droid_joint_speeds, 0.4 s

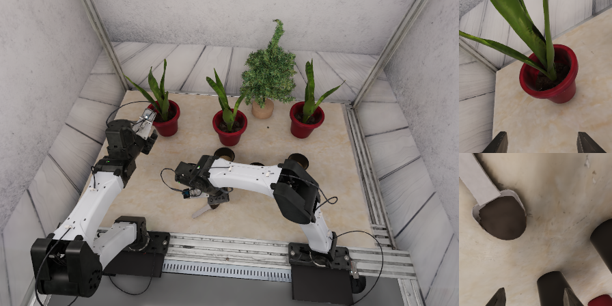R joints 71 120 96 -71 20 -30, 180 38 87, 30 -18 -94, 94 23 25, 47. L joints 1 53 35 -8 -1 30, 328 315 229, 91 3 -42, -18 -87 -46, 54. Camera -174 -5 881, 55 3 -84, 7 -100 1

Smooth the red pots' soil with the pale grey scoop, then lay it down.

[0.18, 0.71, 0.96, -0.20, -0.32, -0.44, 0.52, 0.00, 0.00, 0.00, 0.00, 0.00, 0.00, 0.43]
